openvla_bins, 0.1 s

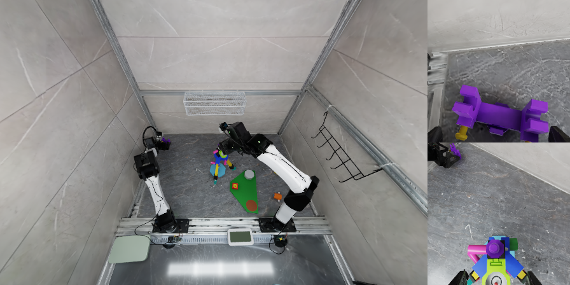R 55 12 721, -43 1 91, 82 -43 39, 53. L -425 2 1131, 15 -30 94, 99 12 -12, 91. Camera 910, 0 -65 -76

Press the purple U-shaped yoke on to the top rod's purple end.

128 128 128 128 128 128 145 128 127 131 128 128 127 243
